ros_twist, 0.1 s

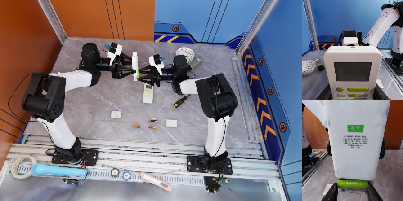R 349 29 193, -9 100 0, 100 9 -3, 43. L 352 59 246, -1 -100 0, -100 1 3, 54. Camera -162 -40 842, 50 2 -86, 6 -100 1

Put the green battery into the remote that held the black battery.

right_twist: {linear: {x: 0.028, y: -0.001, z: 0.000}, angular: {x: 0.00, y: 0.00, z: 0.00}}
right_gripper: {position: 0.040}
left_twist: {linear: {x: 0.000, y: 0.000, z: 0.000}, angular: {x: 0.00, y: 0.00, z: 0.00}}
left_gripper: {position: 0.013}
